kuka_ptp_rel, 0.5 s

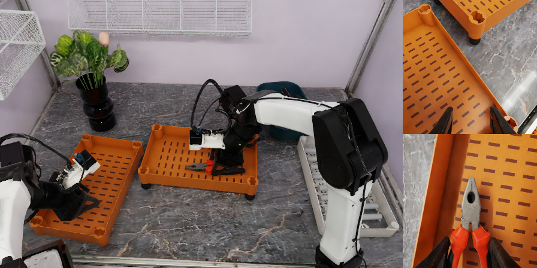R joints 31 106 78 -50 -26 -59, 297 -46 78, -6 47 -88, 100 4 -5, 47. L joints 23 45 32 -59 38 62, 175 264 104, 45 -47 -76, -72 -70 1, 40. Camera -249 -4 768, 69 -1 -72, 0 -100 1

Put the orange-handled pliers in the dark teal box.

R: PTP_REL {A1 0.11, A2 -0.04, A3 -0.08, A4 0.21, A5 0.12, A6 0.10}
R: GRIP(3.4)
L: GRIP(40.0)
